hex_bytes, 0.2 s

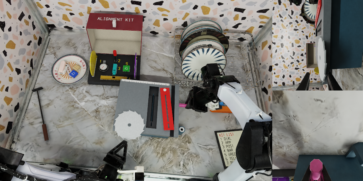R 243 818 319, -33 94 3, -11 -1 -99, 15. L -35 743 129, 44 11 89, -1 99 -12, 30. Camera 887, 1 90 43, 100 -1 0

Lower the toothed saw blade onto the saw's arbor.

800800800800800800FFF8088067FD800800800AC5
